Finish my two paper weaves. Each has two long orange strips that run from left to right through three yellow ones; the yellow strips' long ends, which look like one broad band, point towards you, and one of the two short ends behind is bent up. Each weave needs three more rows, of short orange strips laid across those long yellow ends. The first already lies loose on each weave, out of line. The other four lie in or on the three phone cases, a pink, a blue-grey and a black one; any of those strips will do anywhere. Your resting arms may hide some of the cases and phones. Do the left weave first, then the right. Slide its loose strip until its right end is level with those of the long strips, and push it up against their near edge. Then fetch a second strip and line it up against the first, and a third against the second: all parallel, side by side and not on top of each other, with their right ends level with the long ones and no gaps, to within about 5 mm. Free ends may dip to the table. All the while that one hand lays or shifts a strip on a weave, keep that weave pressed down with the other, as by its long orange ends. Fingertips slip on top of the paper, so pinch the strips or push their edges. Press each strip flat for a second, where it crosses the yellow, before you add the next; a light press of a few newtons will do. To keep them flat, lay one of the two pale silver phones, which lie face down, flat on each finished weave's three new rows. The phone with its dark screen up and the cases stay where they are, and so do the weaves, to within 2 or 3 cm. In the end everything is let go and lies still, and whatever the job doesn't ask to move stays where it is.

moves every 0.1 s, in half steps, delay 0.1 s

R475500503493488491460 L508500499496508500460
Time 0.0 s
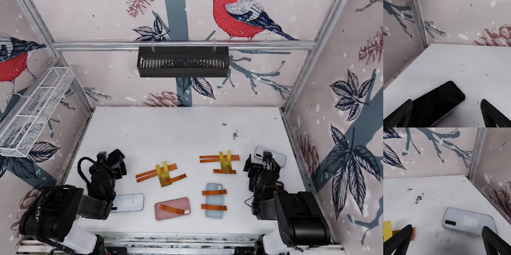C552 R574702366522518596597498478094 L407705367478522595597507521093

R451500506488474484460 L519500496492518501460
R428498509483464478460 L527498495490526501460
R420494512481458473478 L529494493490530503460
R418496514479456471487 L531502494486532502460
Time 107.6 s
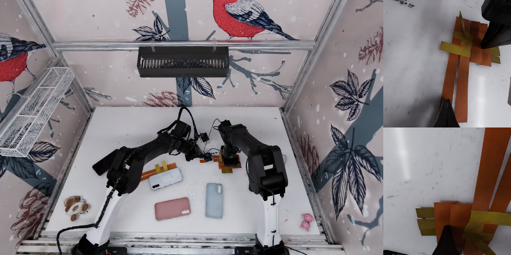C552 R541727368501600495496505600000 L513727381572569501518482403000

R503516494 L491520493493498505500
R500498500502500500500 L491520493493498505500
R499480506506500501500 L491520493493498505500
R498460504510500503500 L491520493493498505500
R500442502516500504500 L491520493493498505500
R525420477522496505500 L491520493493498505500
R548400454526494505500 L491520493493498505500
R569400448528496503500 L491520493493498505500
R575414463530498504500 L491520493493498505500
R572440471526500501500 L491520493493498505500
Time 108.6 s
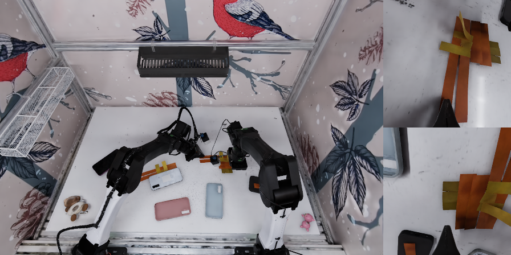C552 R549718360500600502496498600000 L513727381572569501518482403000

R573458467520500498500 L491520493493498505500
R573462467520502498500 L491520493493498505500
R572460469523502497500 L491520493493498505500
R574466469523504497500 L491520493493498505500
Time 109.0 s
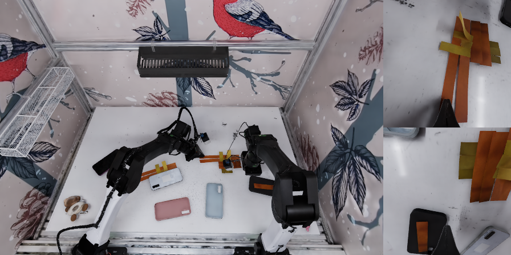C552 R561714353500600507500493600000 L513727381572569501518482403000

R572474469521506494500 L491520493493498505500
R568480470517506494500 L491520493493498505500
R549480482515502496500 L491520493493498505500
R540480487515502496500 L491520493493498505500
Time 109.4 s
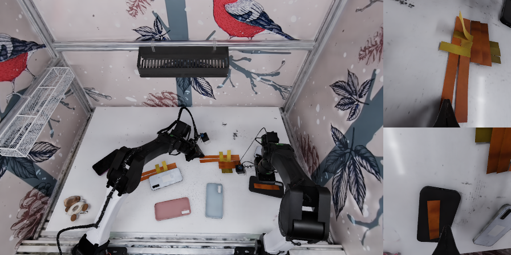C552 R573714347502599510505490599000 L513727381572569501518482403000

R536482488515502496500 L491520493493498505500
R534482484515504496500 L491520493493498505500
R532480488515502496500 L491520493493498505500
R525480493515502496500 L491520493493498505500
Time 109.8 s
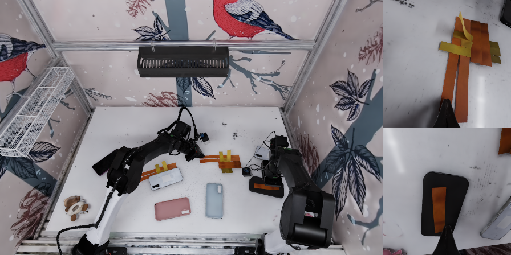C552 R579714343503599511508489599000 L513727381572569501518482403000

R521480496513500496500 L491520493493498505500
R517480496513500496500 L491520493493498505500
R517480496513502496500 L491520493493498505500
R517480494513502496500 L491520493493498505500
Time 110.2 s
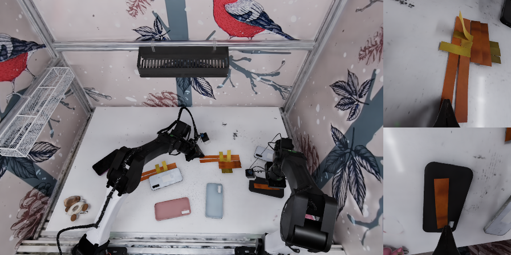C552 R582715342504599512510488599000 L513727381572569501518482403000

R517480496513502496500 L491520493493498505500
R512480499513500496500 L491520493493498505500
R508478503513500496500 L491520493493498505500
R503478504511500495500 L491520493493498505500
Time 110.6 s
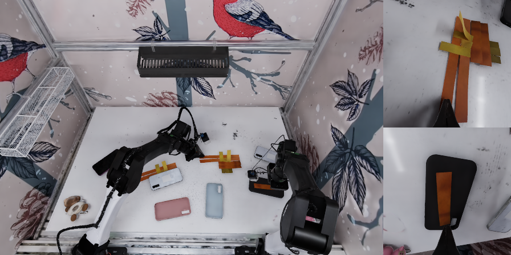C552 R584715341504599512511487599000 L513727381572569501518482403000

R503478504511500495500 L491520493493498505500
R504478502511500495500 L491520493493498505500
R504478502511500495500 L491520493493498505500
R502482502510500497500 L491520493493498505500
R502490502506500499500 L491520493493498505500
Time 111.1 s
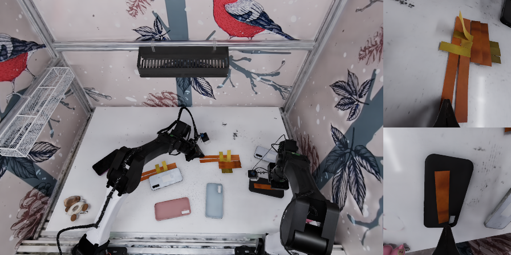C552 R584713341505599516511484598000 L513727381572569501518482403000

L491520493493498505500
L491520493493498505500
L491520493493498505500
L491520493493498505500
L491520493493498505500
R488514501494498501533 L491520493493498505500
R477526503489496505533 L491520493493498505500
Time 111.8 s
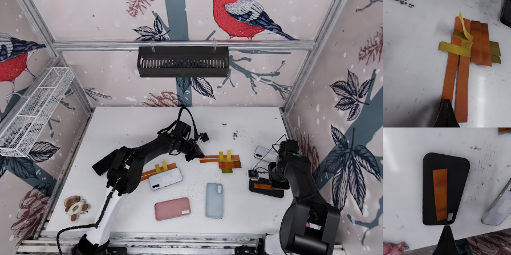C552 R584712341506598518511482598000 L513727381572569501518482403000

R467540504483496506522 L491520493493498505500
R463546506481496506500 L491520493493498505500
R471532505485500504500 L491520493493498505500
R483528504488502503500 L491520493493498505500
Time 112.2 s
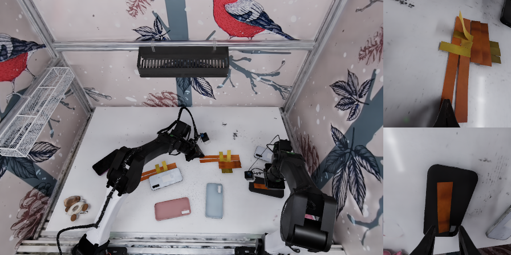C552 R580717341503599510507489599032 L513727381572569501518482403000

R494524503488504503500 L491520493493498505500
R496528503488504503500 L491520493493498505500
R497518506492502501500 L491520493493498505500
R497512510494502501500 L491520493493498505500
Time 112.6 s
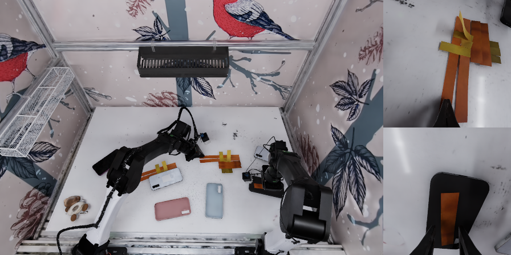C552 R579722340501600504508495600032 L513727381572569501518482403000

R499510510494502501500 L491520493493498505500
R497514510492502501500 L491520493493498505500
R497514508492502501500 L491520493493498505500
R497514508492502501500 L491520493493498505500
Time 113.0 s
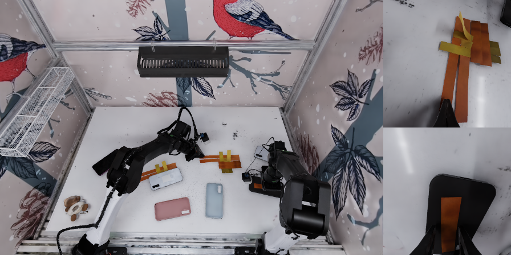C552 R579724340501600501508499600032 L513727381572569501518482403000

R497508508 L491520493493498505500
R497504510 L491520493493498505500
R497500510 L491520493493498505500
R497500508 L491520493493498505500
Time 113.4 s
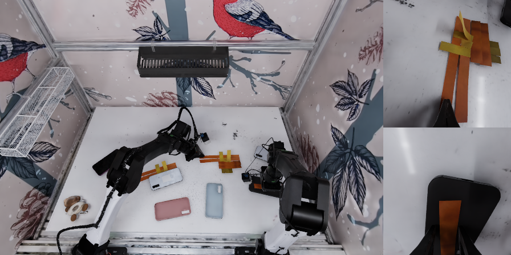C552 R579726340500600499509501600032 L513727381572569501518482403000

R497500508 L491520493493498505500
R497500508 L491520493493498505500
R498500504 L491520493493498505500
L491520493493498505500
R499500496 L491520493493498505500
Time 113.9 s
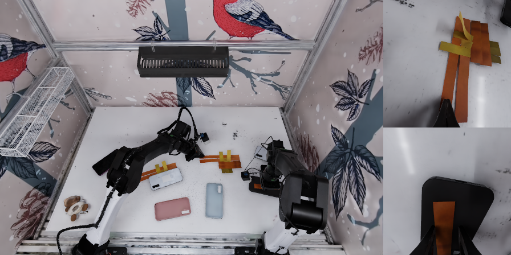C552 R579726342500600499509501600032 L513727381572569501518482403000

R500500496 L491520493493498505500
R500500496 L491520493493498505500
R500500496 L491520493493498505500
R500500496 L491520493493498505500
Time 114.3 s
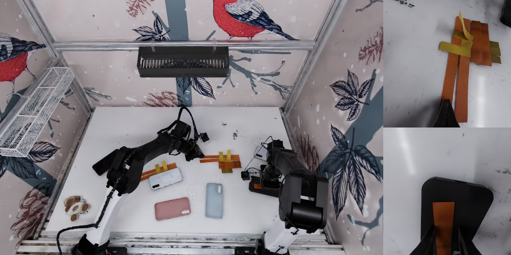C552 R579726342500600498509502600032 L513727381572569501518482403000

L491520493493498505500
L491520493493498505500
L491520493493498505500
R500500498500498500478 L491520493493498505500
R500500498500498500478 L491520493493498505500
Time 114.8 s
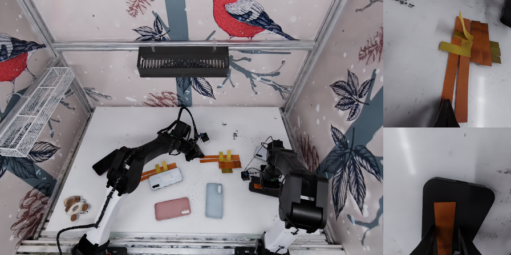C552 R579726342500600498509502600032 L513727381572569501518482403000

R500500498500498500487 L491520493493498505500
R500500500500500500495 L491520493493498505500
R500500500500500500495 L491518493493498505500
R500500500502500500495 L491520493493498505500
R501482508508500499505 L491520493493498505500
R502464514517500496500 L491520493493498505500
R503436510527500493500 L491520493493498505500
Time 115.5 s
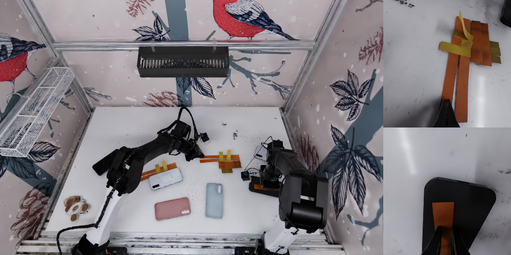C552 R578726341500600498509502600016 L513727381572569501518482403000

R501412504537500490500 L491520493493498505500
R474430513529496495500 L491520493493498505500
R445462521512490499500 L491520493493498505500
R425492535500488504500 L491520493493498505500
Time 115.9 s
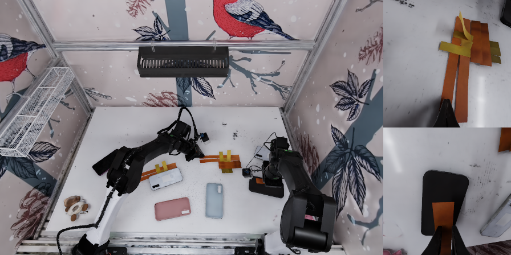C552 R577714344504599514507486599016 L513727381572569501518482403000

R424500547496490503500 L491520493493498505500
R429500554498496504500 L491520493493498505500
R429504556496496503500 L491520493493498505500
R427510552494498503500 L491520493493498505500
